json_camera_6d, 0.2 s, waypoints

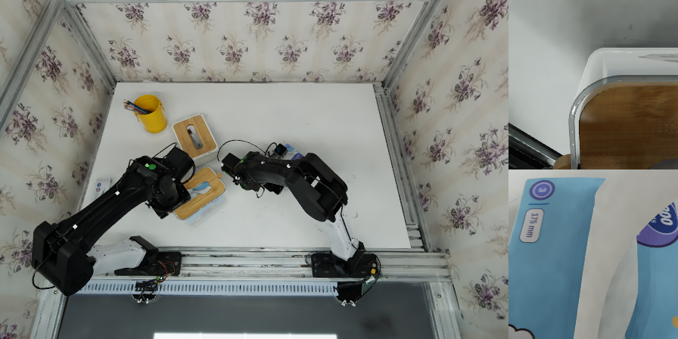R 77 7 1038, 51 -13 85, 72 60 -34, 88. L -242 113 903, -5 42 91, 78 -55 30, 49. Camera 965, -1 -46 -89
{"right": {"position": [0.077, 0.007, 1.038], "rotation": [0.467, -0.789, -0.400, 0.723, 0.601, -0.341], "gripper": 0.088}, "left": {"position": [-0.242, 0.113, 0.903], "rotation": [-0.626, -0.720, 0.300, 0.778, -0.553, 0.299], "gripper": 0.049}}

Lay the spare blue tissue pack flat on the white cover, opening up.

{"right": {"position": [0.077, 0.007, 1.038], "rotation": [0.466, -0.789, -0.401, 0.723, 0.601, -0.341], "gripper": 0.089}, "left": {"position": [-0.243, 0.116, 0.908], "rotation": [-0.626, -0.720, 0.299, 0.778, -0.553, 0.298], "gripper": 0.006}}
